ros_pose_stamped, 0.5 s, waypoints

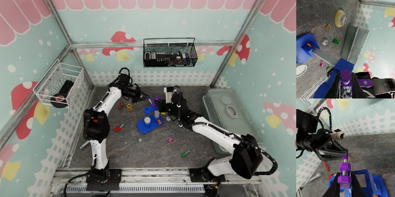R 363 -14 262, 72 62 -33, 43 -76 -49, 17. L 421 52 228, 5 -89 -45, 25 -43 87, 15. Camera -115 47 883, 63 -1 -78, -1 -100 0
right_pose: {position: {x: 0.3633, y: -0.0138, z: 0.2621}, orientation: {x: -0.813, y: -0.066, z: -0.467, w: 0.340}}
right_gripper: {position: 0.0165}
left_pose: {position: {x: 0.4214, y: 0.0518, z: 0.2281}, orientation: {x: 0.844, y: 0.119, z: -0.043, w: 0.522}}
left_gripper: {position: 0.0151}

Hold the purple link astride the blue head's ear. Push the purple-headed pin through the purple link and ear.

right_pose: {position: {x: 0.3633, y: -0.0137, z: 0.2624}, orientation: {x: -0.813, y: -0.066, z: -0.468, w: 0.340}}
right_gripper: {position: 0.0021}
left_pose: {position: {x: 0.4194, y: 0.0502, z: 0.2278}, orientation: {x: 0.844, y: 0.119, z: -0.043, w: 0.522}}
left_gripper: {position: 0.0000}
